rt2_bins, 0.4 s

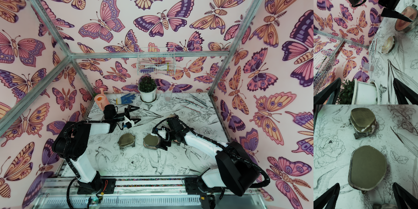R 240 -52 86, 11 69 -71, 99 -16 -1, 95. L 392 79 161, 25 -97 -8, -35 -1 -94, 95. Camera -49 -48 798, 64 0 -77, -1 -100 -1

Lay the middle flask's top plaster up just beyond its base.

0 128 132 117 128 128 128 0 128 128 128 128 128 128 0
